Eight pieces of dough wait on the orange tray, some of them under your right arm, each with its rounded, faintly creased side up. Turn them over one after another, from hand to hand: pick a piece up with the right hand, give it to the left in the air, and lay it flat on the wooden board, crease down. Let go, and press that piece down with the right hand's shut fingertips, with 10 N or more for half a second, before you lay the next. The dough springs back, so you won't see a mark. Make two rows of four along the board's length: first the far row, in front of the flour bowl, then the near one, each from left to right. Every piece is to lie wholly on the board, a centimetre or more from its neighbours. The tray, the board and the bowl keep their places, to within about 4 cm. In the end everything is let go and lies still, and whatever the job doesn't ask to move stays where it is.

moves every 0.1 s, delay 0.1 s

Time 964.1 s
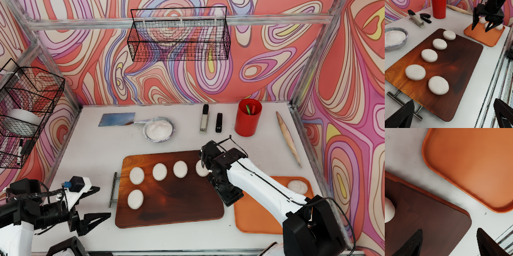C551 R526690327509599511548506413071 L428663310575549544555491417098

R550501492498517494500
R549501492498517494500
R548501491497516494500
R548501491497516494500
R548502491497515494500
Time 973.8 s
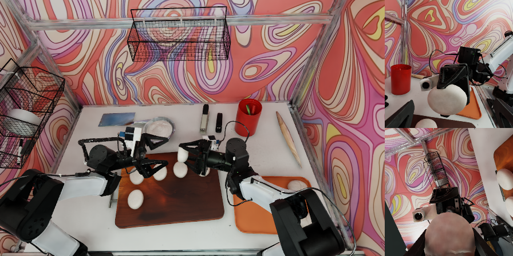C551 R484655349404501529492595469053 L476647345598482510507482402098

R492463492514492507490
R493465491513494506490
R495468492512495505490
R495470493512495505490
R495470493511495505490
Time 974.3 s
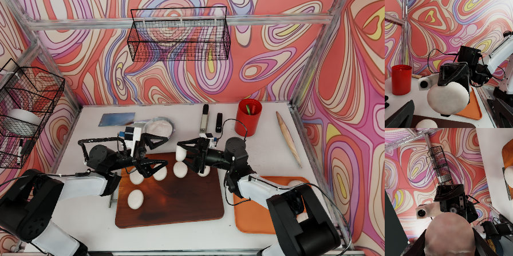C551 R483653349403498526490595471053 L476647345598481511507482402098

R496471493511496505490
R496475494510497504490
R498482495508498503490
R500488497505499502490
R501492498
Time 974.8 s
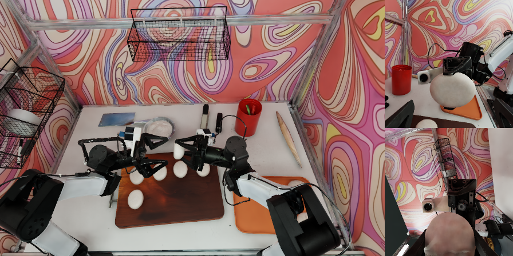C551 R481647347403492521487597479053 L476647345598481511507482402098

R501496499
R501498500
R501498500
hold
hold
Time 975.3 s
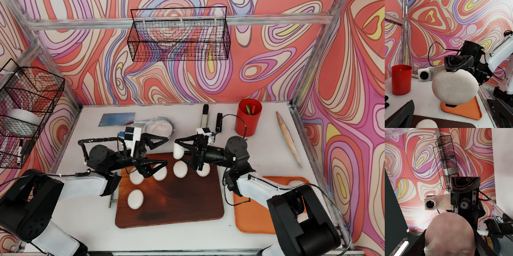C551 R481645346403491520487597481053 L476647345598481511507482402098

hold
hold
R500502501
R500502501 L510498499
R500502501 L519496499
R500502501 L528493500
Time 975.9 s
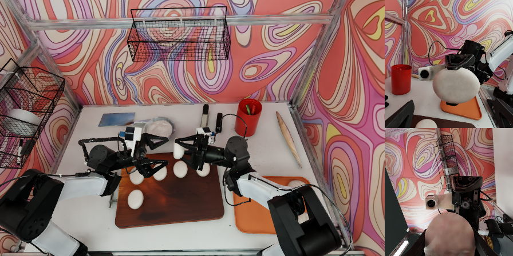C551 R482645346403490520486597481053 L477647345598482510507481402098

L531492503
L525496506
L518500508500497501500
L509502507500497501500
L505501506
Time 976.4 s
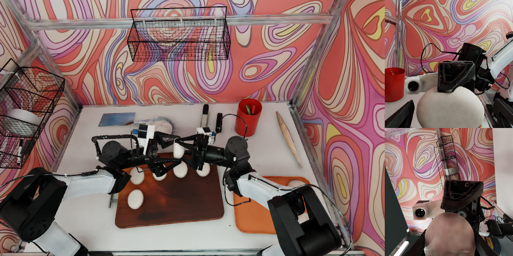C551 R482645347403490521486597481053 L487645344598482509505481402098

L502501503502498500460
L502500502502499500460
L502500502502499500460
L502500501502500500460
L501500501502500500460
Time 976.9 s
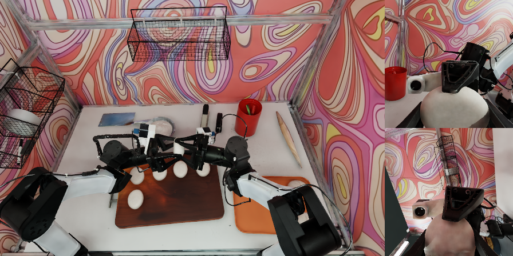C551 R482645347403490521486597481053 L487645345598482511507480402069

L501500501502500500460
R507503498500500497531 L499501500502499503490
R514504496500500495531 L498502500503498506490
R522506493501500488527 L495507498503497513490
R526510491502499481500 L492504495504496517490
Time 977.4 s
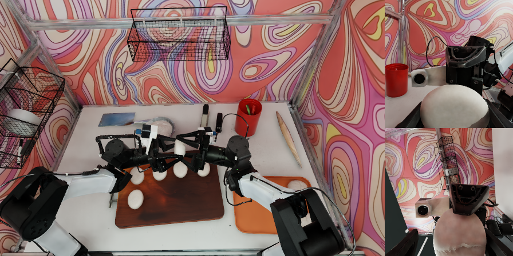C551 R483644346403492522488598482083 L487648346598487511509481402068

R527512490503499476500 L486510492503496521490
R525515489502498473500 L483519491502496524490
R524526486498497471500 L481529490500496525490
R524536483494496470500 L478534490499495526490
R525540480492496470460 L476535490499496526490
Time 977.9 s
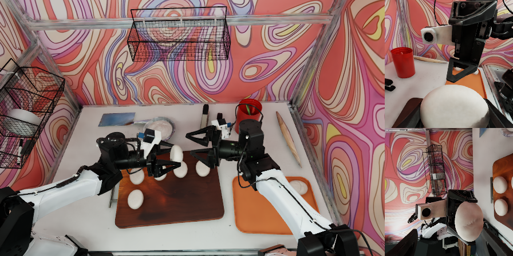C551 R493642345405516526514599492083 L484654342598513515517487402068

R525538479492497470460 L475533489499496526490
R525536477493497470460 L475530488499497525490
R525535477493496470460 L475529487499498525490
R525536477492496471466 L476529486499499524490
R524537478492496471489 L477528486499500524490
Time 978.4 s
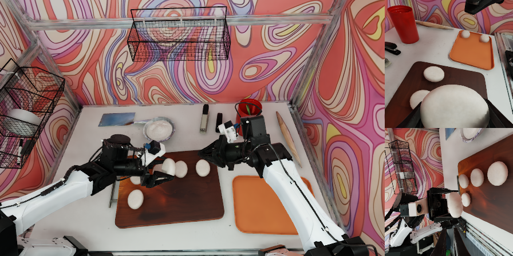C551 R502649341416548525547588492006 L476669339587546518525491404068

R521539478491496471500 L479528485499501523490
R519539479491496471500 L480527484498501523490
R514537479491495471500 L481528486498501523490
R513537481491495471500 L482530488497502524490
R510536482491495471500 L483533490496502524490
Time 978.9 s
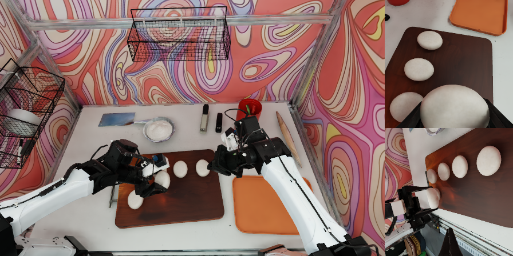C551 R508659334436574520575566492000 L469682334568572515525497403068

R509536484491496471500 L484534490496502524490
R507535486491495472500 L485533491496502523490
R507532489492496474500 L487529492497502521490
R507526491493498479500 L490520496497502516490
R506523492493498481500 L492515497498501511490
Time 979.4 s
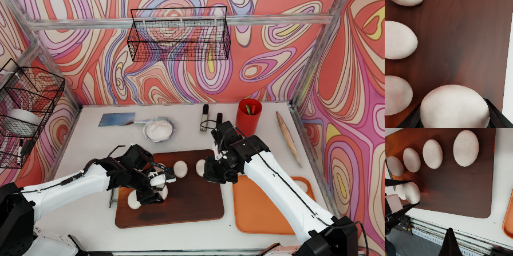C551 R508669330462592512592538498000 L464696330543590508520499402068

R505520493493498483500 L495512498498500507490
R503519494493498484500 L496511497499500505490
R503518494493499485500 L498509497498500504490
R505514494494500489500 L498505497498499502490
R504513494494500489500 L499502498
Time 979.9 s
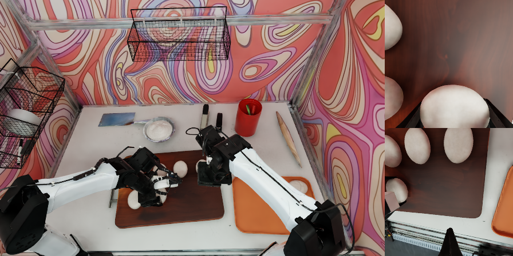C551 R506675329478597509598522503000 L462702330532594506517500402068

R504513494493500489500 L500498498
R502515494493499488500 L501497498
R502516493492499488500 L501497497
R504513493493500490500 L501497497
R505509493494501493500 L501497497
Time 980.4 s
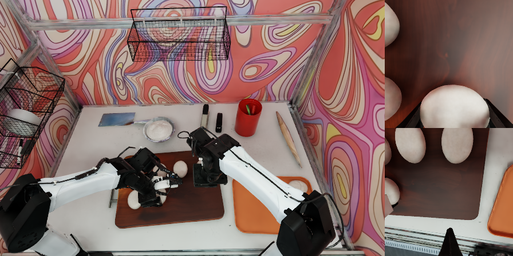C551 R505678329487599508599512506000 L462703330531595506517501402068

R506507493494502495500 L501497497
R506507493494502496500 L501497498
R505507493494501496500 L501497498
R505507493494501496500 L501497498
R505506494495501497500 L501497499
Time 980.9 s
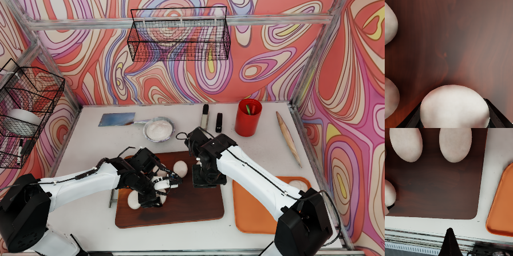C551 R506679328491599506599509505000 L462703329532595505518499402068

R503504496497501498500 L501498500
R502501497 L500498501
L500498501
hold
hold
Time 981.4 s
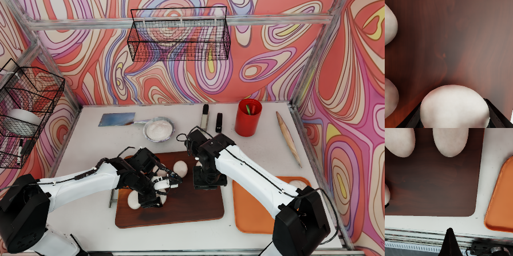C551 R507679327493600504600507504000 L462703329532594505519499402068

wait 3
L500506500
L500512500
L500512500
L499512499
L498509498499500502532
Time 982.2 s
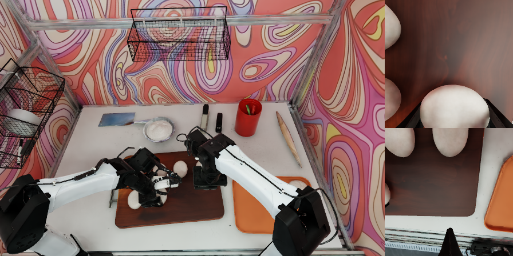C551 R507679327493600504600507504000 L463703330533594506519500402068

L498507498499500502532
L496497498499500502526
L494486498
R492503501 L488474501499500501500
R485504502 L484464505500500499500
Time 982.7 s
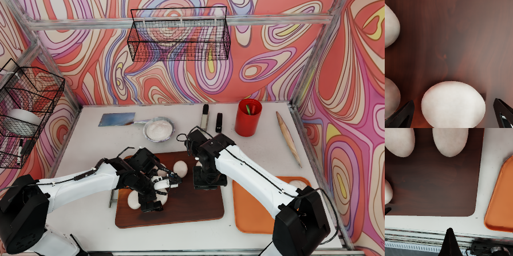C551 R507679327493600504600507504000 L463701329533594506519499402098

R473506503 L475464510499500496500
R464506505 L467470512498501495500
R471502507 L474484505497502497500
R471500508502502501500 L476487504497504496500
R469500508502502501500 L476485506497505493500
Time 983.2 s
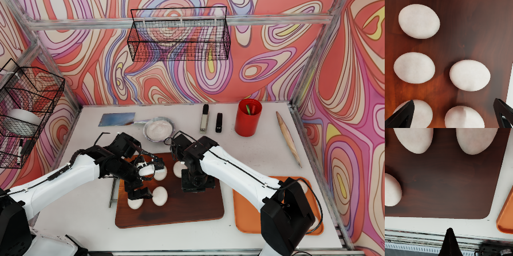C551 R497683327494600502600506505000 L453689335540591508522499402098

R461501507 L471479513498504491500
R459504504 L468476516499504489500
R460504505 L471476513500505489500
R460503506501503501500 L471478511499506488500
R461504506 L472479510498506488500
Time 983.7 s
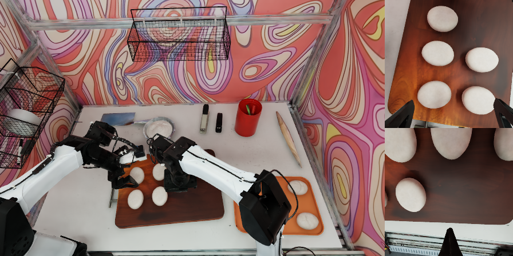C551 R482684328493600503600507506000 L441681344550586511524498403098

R462506505 L473481511497507488500
R464510504 L478485507496507489500
R466514503 L483488503495506490500
R474519502 L492493495495506493500
R481522502 L498498492495505495500
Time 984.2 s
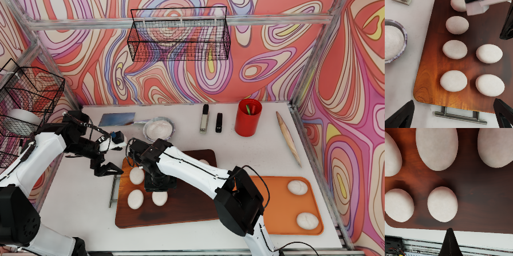C551 R466688329492600504600508505000 L430672352561578513522499402098

R489521503 L502502491495504497500
R491519505 L501503493495502498500
R494518505 L501503495495501498500
R496521503 L500504495495501498500
R498518502 L500503496496501499500
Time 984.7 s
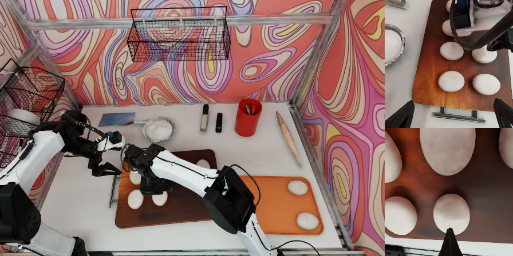C551 R463695329492600503600508504000 L430672350563577509518496402098

R498517501 L500502498
R498516501
R499517501
R499514501
R499514501
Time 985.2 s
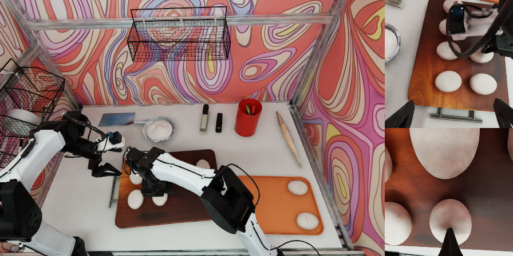C551 R463698329492600503600507504000 L430672349564577507518494402098

R499515500
R500518500
R500517500
R500516500
R500516500
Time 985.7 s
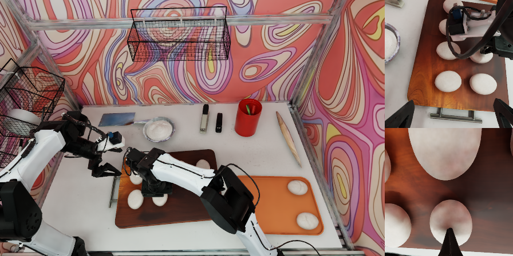C551 R462699329492600503600508504000 L430672349564577507518494402098

R500516500
R500516500
R500516500
R500516500
R500516500
R500516500
R500516500
R500516500
R500516500
R500516500
R500516500
R500516500
R500500500
R500484500
R510478501500503497500
R520475501501506496500
R536482500501511494540
R545481500502515495540
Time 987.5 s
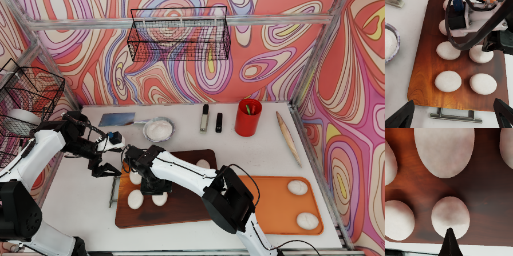C551 R464695330494600504600506502008 L430672349564577507518494402098

R550481503504518495540
R549483505505519495532
R548487504505519495524
R548491503504519494509
R549492504505520495500
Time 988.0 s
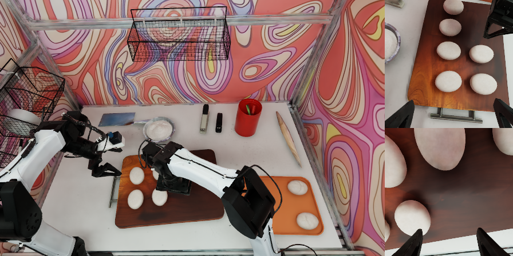C551 R481691331502600507598500481071 L430672349564577507518494402098

R548491504505520495500
R548492504505519495500
R547492505506519495500
R547494504506519495500
R547494503505519494500
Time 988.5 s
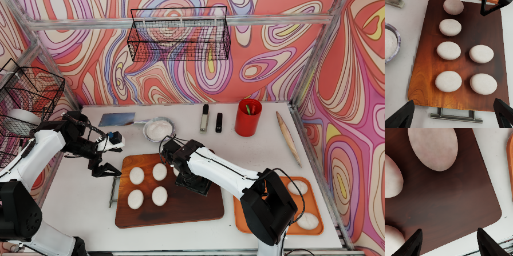C551 R499691332510599509590495457071 L430672349564577507518494402098

R547494504506519494500
R547495504506518494500
R549496502505518494500
R548496503505518494500
R547496503506518494500
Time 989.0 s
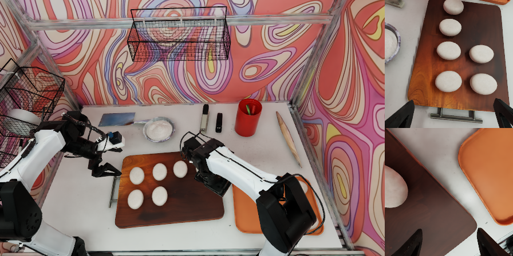C551 R516690334519598510577492437071 L430672349564577507518494402098

R547497503506518494500
R547497502506518494500
R547497503506518494500
R547498503505518493500
R547499503505517493500
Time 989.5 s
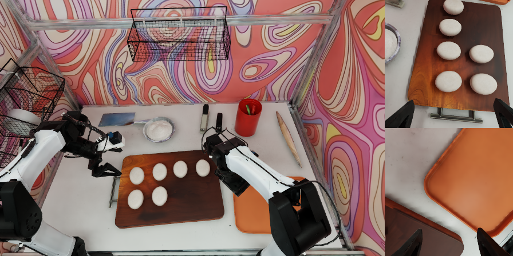C551 R534691335527596508559490420071 L430672349564577507518494402098

R546499503505517493500
R547499502505517493500
R546498502506517493500
R547499502506517493500
R546499502506517493500
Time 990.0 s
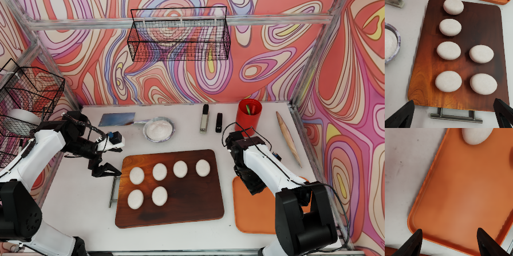C551 R552693337534594504537490408071 L430672349564577507518494402098

R546500503505517492500
R546501502505516492500
R546503502504516492500
R547506501503517492500
R546507501502517492500
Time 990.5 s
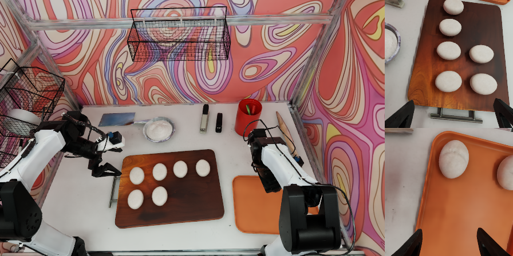C551 R569693338540592501514495401071 L430672349564577507518494402098

R532506501501511494500
R529505502502510494500
R527504503502509494500
R528505502502510494500
R523503501501508495500
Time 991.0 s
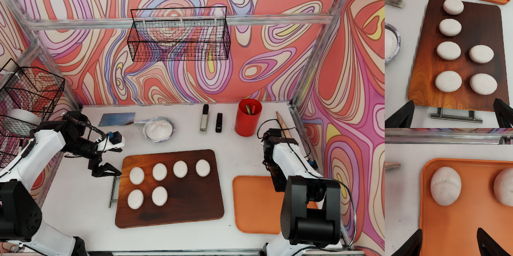C551 R581696339544590496498496400071 L430672349564577507518494402098

R519503503501506495500
R517503503501505496500
R516504503501505496500
R516503503501505496500
R514502503501504496500
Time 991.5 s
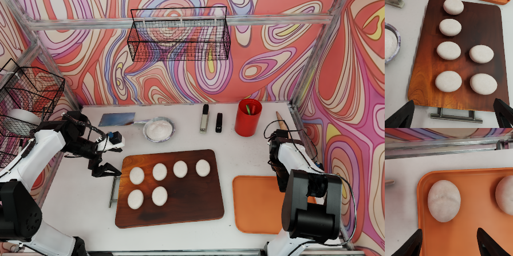C551 R587699339545589493490497401071 L430672349564577507518494402098

R514503503501504496500
R514503502501504496500
R513502502501503496500
R511501501500502496500
R508500500499502497500
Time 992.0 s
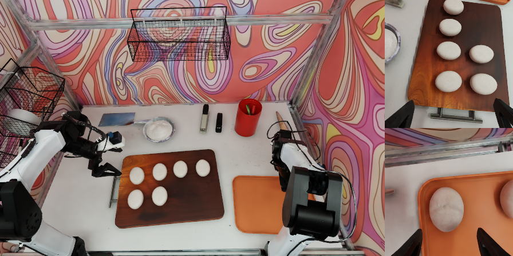C551 R590700340546588493487499401071 L430672349564577507518494402098

R507500499499501497500
R506500499499501497500
R506499499
R506499499
R505500499
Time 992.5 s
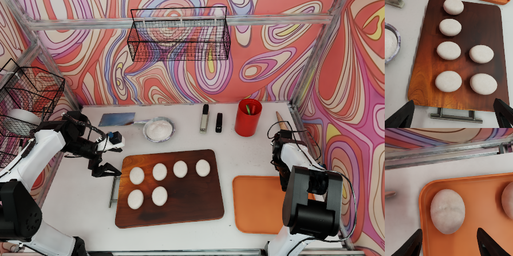C551 R590700340547588493486500401071 L430672349564577507518494402098

R503500499
hold
hold
hold
hold
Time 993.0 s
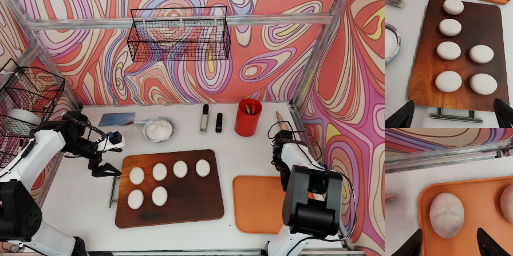C551 R592700339549587492486499401071 L430672349564577507518494402098

R505510499
R511520497
R515528495499501501500
R515532495
R511524500
R507517501501497501500
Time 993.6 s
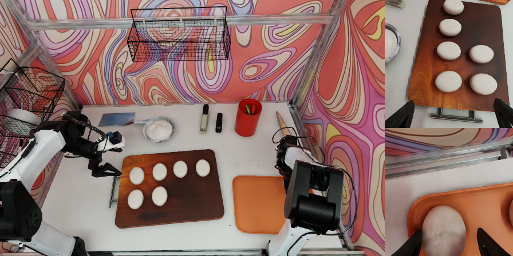C551 R597708338549587490482499402071 L430672349564577507518494402098

R502509501501497501500
R500506501500497501500
R498505500500497501500
R497505499499498502500
R497505498498498502490
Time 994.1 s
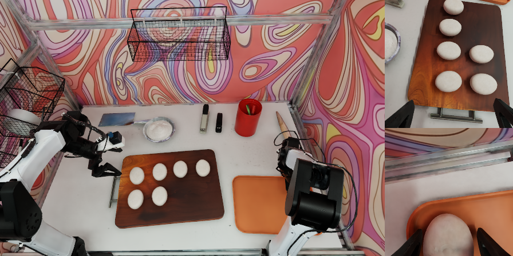C551 R599710339550586492483501402071 L430672349564577507518494402098

R497504497498498502490
R497504498499498502460
R497503498499499502460
R494493498500499503460
R490483498502498503460
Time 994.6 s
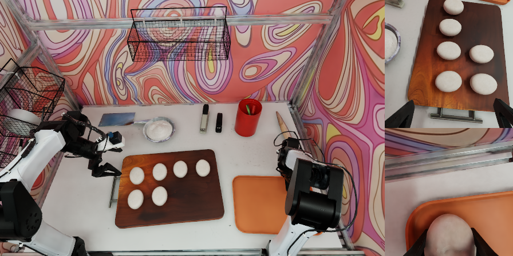C551 R599711339550586492484500401053 L430672349564577507518494402098

R480473500506496507460
R473463501511494509490
R465459506517491511490
R460462507519489512490
R470475505513492510490
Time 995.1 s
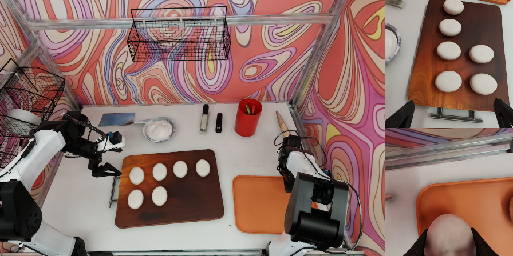C551 R591702339542591504489509401053 L430672349564577507518494402098

R469479506513491511490
R466479508514490511490
R458474509518488513490
R455468512521488513490
R454469512521487514490
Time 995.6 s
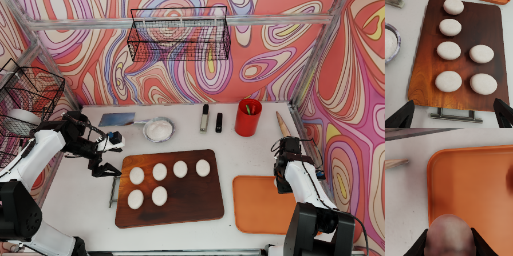C551 R577693339525593525500526403053 L430672349564577507518494402098

R453472512521487514490
R452473513520487514490 L505497499500500496500
R452471515521487514490 L511494498500500492500
R453468517523488514490 L521490497500500486500
R453468517523488515490 L529487495499499481500
